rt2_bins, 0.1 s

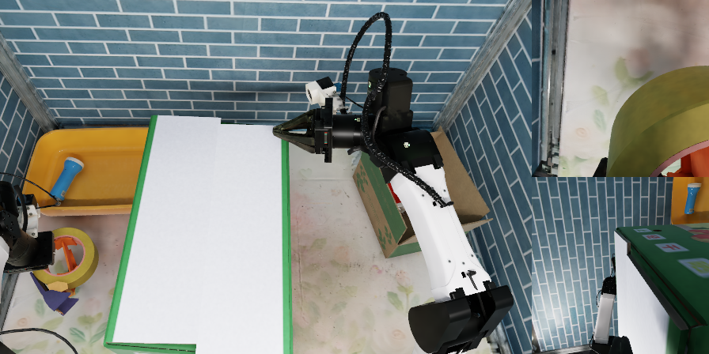R 421 -51 417, 13 98 -17, -1 -17 -99, 0. L 288 433 154, 15 13 -98, 19 -98 -10, 24. Camera -5 5 963, 52 -5 -85, -2 -100 4

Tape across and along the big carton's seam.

0 128 128 128 128 128 128 255 128 123 147 135 115 123 255
